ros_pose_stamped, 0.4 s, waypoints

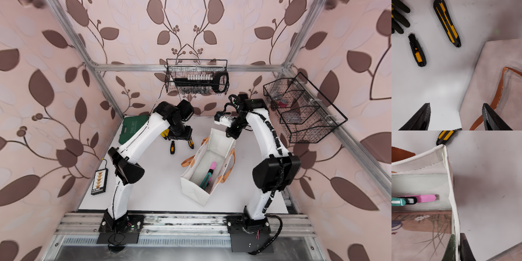R 377 -226 229, 16 23 -96, 86 -51 2, 4. L 360 15 220, 18 -14 -97, -19 -98 10, 62. Camera -53 -56 798, 63 1 -78, 1 -100 0
right_pose: {position: {x: 0.3772, y: -0.2257, z: 0.2291}, orientation: {x: -0.860, y: -0.489, z: -0.129, w: 0.060}}
right_gripper: {position: 0.0039}
left_pose: {position: {x: 0.3599, y: 0.0152, z: 0.2203}, orientation: {x: 0.989, y: -0.091, z: 0.097, w: 0.062}}
left_gripper: {position: 0.0625}

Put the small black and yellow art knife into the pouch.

right_pose: {position: {x: 0.3707, y: -0.2307, z: 0.2222}, orientation: {x: -0.856, y: -0.502, z: -0.108, w: 0.063}}
right_gripper: {position: 0.0000}
left_pose: {position: {x: 0.4311, y: 0.1039, z: 0.0851}, orientation: {x: 1.000, y: 0.029, z: -0.005, w: 0.000}}
left_gripper: {position: 0.0636}
